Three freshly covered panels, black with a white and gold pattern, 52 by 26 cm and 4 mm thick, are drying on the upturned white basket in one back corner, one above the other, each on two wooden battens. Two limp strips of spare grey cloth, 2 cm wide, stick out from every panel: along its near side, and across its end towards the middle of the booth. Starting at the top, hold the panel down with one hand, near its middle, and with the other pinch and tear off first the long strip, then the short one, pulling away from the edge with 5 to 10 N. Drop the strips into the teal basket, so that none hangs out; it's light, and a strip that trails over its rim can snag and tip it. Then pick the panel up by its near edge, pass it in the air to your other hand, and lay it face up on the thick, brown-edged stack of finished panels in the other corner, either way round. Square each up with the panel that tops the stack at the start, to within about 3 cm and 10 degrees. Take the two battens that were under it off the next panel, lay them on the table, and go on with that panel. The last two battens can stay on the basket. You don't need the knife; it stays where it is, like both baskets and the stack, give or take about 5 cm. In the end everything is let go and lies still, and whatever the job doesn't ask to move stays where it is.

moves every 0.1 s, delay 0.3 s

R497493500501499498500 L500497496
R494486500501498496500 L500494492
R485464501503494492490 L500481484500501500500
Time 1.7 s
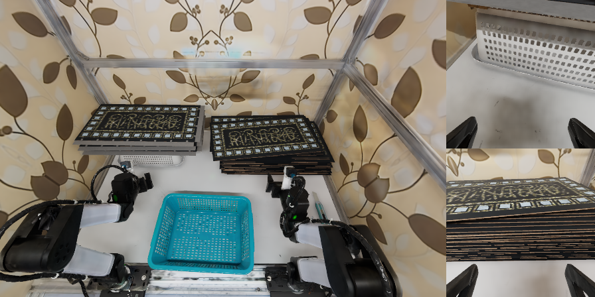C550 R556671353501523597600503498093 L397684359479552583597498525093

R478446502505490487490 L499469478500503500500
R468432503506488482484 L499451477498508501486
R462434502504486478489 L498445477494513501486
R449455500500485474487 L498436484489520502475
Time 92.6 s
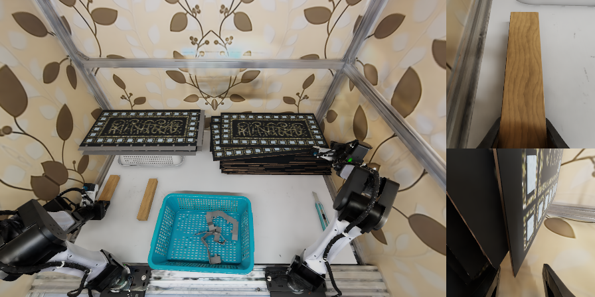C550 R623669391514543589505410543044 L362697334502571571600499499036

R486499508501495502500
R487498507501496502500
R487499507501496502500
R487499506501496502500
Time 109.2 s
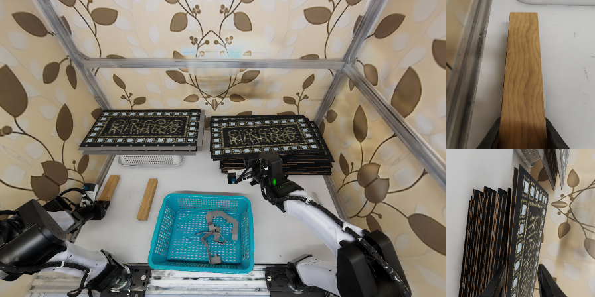C550 R518655359465548581486412546033 L362697334502571571600499499036

R500485506506500502500
R500491504503500502500
R500495502
R499497501
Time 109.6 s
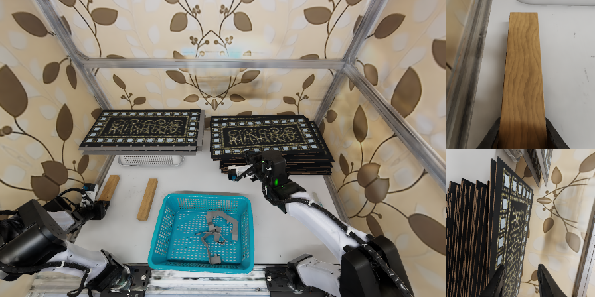C550 R519647361466538586486408536033 L362697334502571571600499499036

R499499501
R499499500
hold
hold
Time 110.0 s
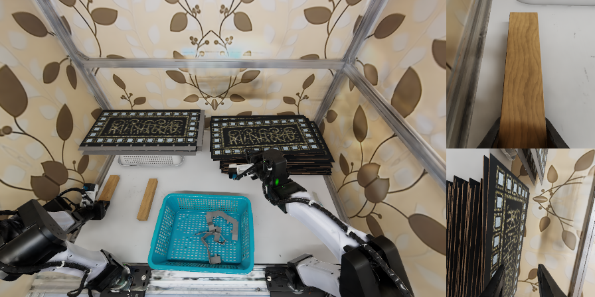C550 R519646362467536587487407534033 L362697334502571571600499499036

hold
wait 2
L500500500500500500514
hold
hold
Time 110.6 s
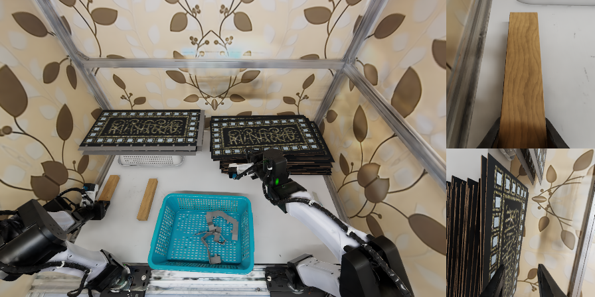C550 R519646362466536587487407533033 L362697334502571571600499499036

L500500500500500499490
L500500500500500499490
L500500500500500500494
hold
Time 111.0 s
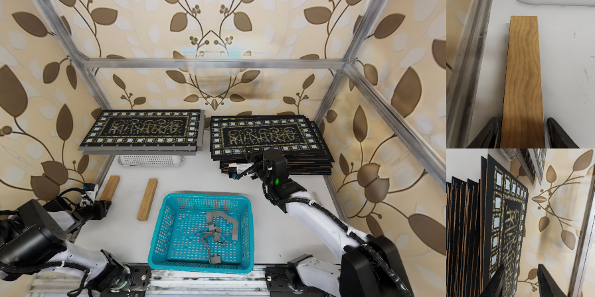C550 R519646362466536587488407534033 L362697334502571571600499499047

hold
hold
L500494500500500500513
L500488500500500500513
L500469502500500500512
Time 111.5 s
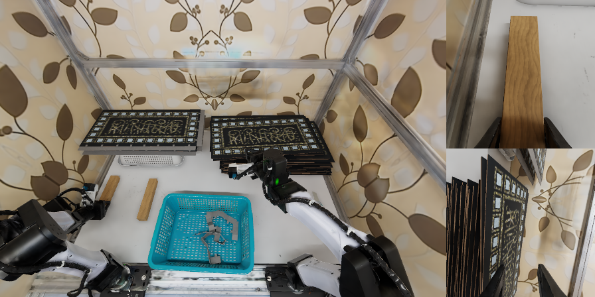C550 R519646362466536587488407534033 L362697334502571571600499499039

L500453505500500500505
L501435509
L506428511497500497500
L511427512495500494500
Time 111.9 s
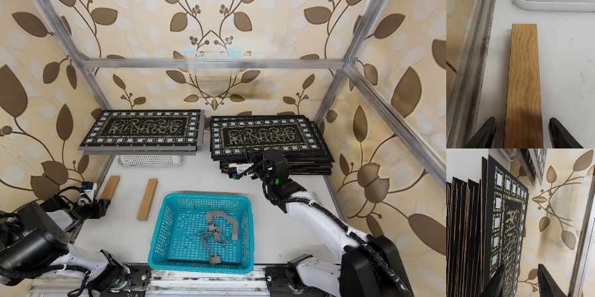C550 R519646362466536587488407534033 L361692335501570572600500499055

L513428512493499493500
R493500501 L515436514491499492500
R485500501500499500500 L517441517491499493500
R466501502500498502500 L525461529490503493489
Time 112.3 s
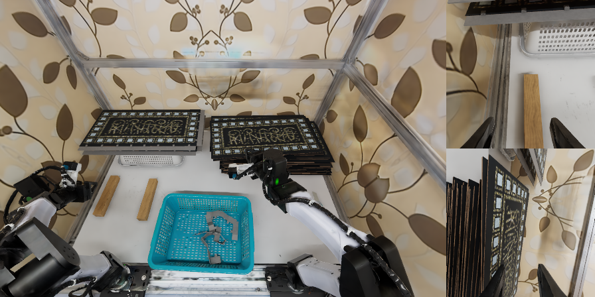C550 R519646362466536587488407534033 L359664343499565576600505497056

R448503502499497503500 L530481539490506493489
R430504502499496504500 L538504553490510494482
R422501504501497506500 L541513562491512496487
R419498506502498507500 L541512570494514499481
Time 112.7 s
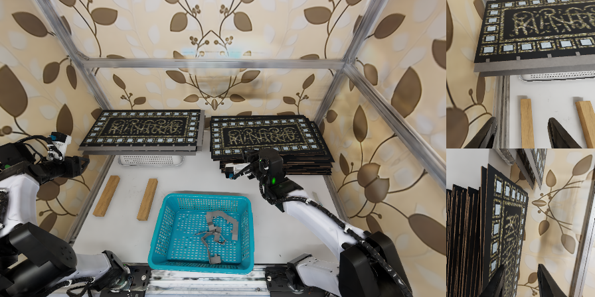C550 R513646362464537586487407535033 L363640354504565576600504492049

R419497507502499508500 L540509574497515500487
R419496507502499509500 L538506574498515501482
R418496506502499509500 L539506573498515501488
R418498505501498509500 L536511566498513501491
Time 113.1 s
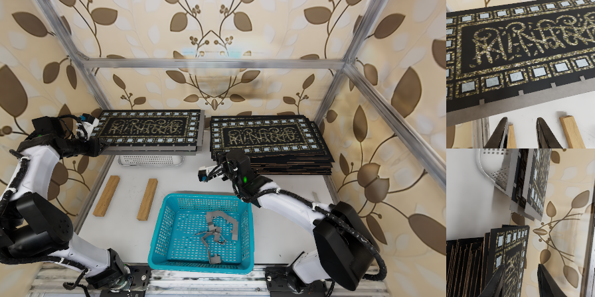C550 R486649362454538580487408536033 L377642376520569570596498473024

R417500504501498508500 L533517558497512500500
R417502504500498508500 L523525539496509500495
R416504503499497507500 L515527525496506500500
R423510502498498505500 L510528508496503500500
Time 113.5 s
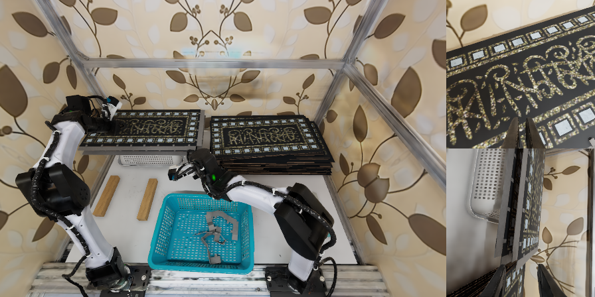C550 R457648363446534577491407535033 L388643402531568567591500458004

R431515503498498503500 L507523503497502500500
R449523506497499501500 L506520502
R462528510 L505520502
R477531512497501498500 L505519502
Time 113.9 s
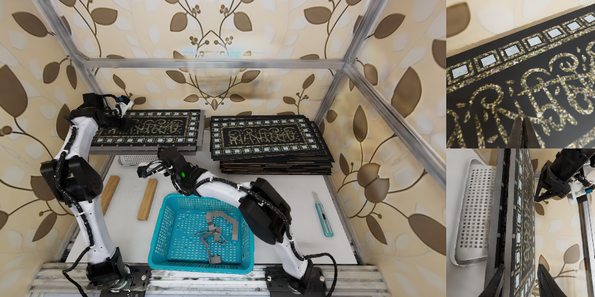C550 R429646365439527574499406533033 L392650411534569563589498454000

R483530512498501497500 L505516502
R490526509498501497500 L505513501
R493521507 L505514499
R497517503 L504514498498501502500
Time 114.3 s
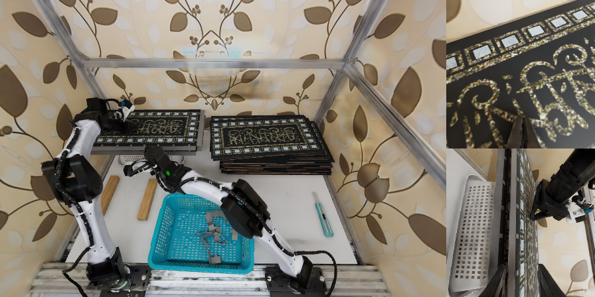C550 R417650369437527573500406534033 L392655411535569563589497454000

R498514501 L504514497497501502500
R498513501 L504514496496500502500
R498513501 L504514495496500502500
R499513501 L504514495496500502500
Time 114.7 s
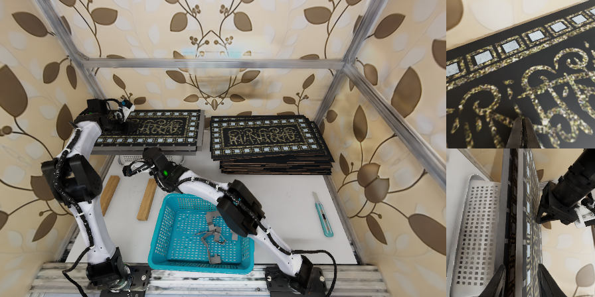C550 R414653370438528573499406535033 L392655412536567565588499453000

R499513501 L504514495495500502500
R500509501 L504514495495500501500
R500505500 L504513495495500501500
L503513495495500500500
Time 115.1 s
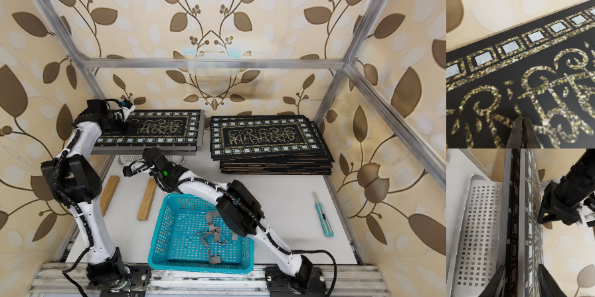C550 R414655370438528573499406535033 L392655412536566566588500453000

L503513495495500500500
L503512496495500499500
L503512496495500499500
L503512496495500499500
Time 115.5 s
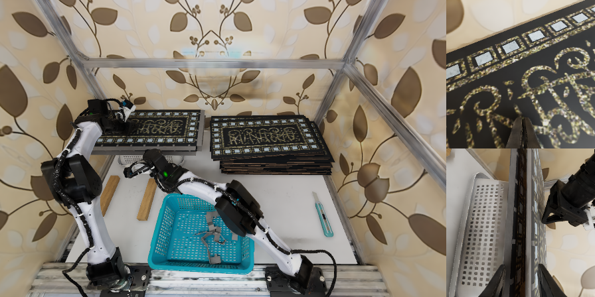C550 R414657370438530573498407536033 L392655412534567566588502453000

L503511496495500499500
L503511496495500498500
L503511496495501498500
L503511496495501498500
L503511496495500499500
L503512496495500498500
L503511496495500498500
L503511496496500498500
